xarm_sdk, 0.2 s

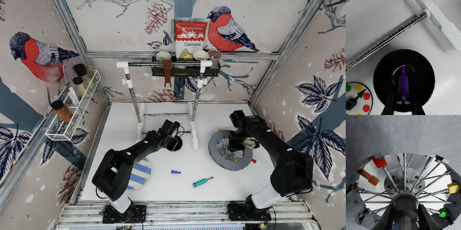R 297 -259 130, 1 1 -100, -99 16 -1, 32. L 347 78 101, 42 -27 -87, -55 -83 0, 18. Camera -93 87 894, 63 -2 -77, -1 -100 1
right.set_servo_cartesian([296.7, -258.7, 130.3, -179.4, 0.9, -99.0])
right.set_gripper_position(273)
left.set_servo_cartesian([347.2, 78.3, 100.7, -179.9, -29.9, -33.6])
left.set_gripper_position(156)

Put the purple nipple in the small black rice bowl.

right.set_servo_cartesian([296.6, -258.7, 130.1, -179.4, 0.9, -99.0])
right.set_gripper_position(0)
left.set_servo_cartesian([346.3, 78.3, 84.7, -180.0, -30.3, -33.7])
left.set_gripper_position(0)
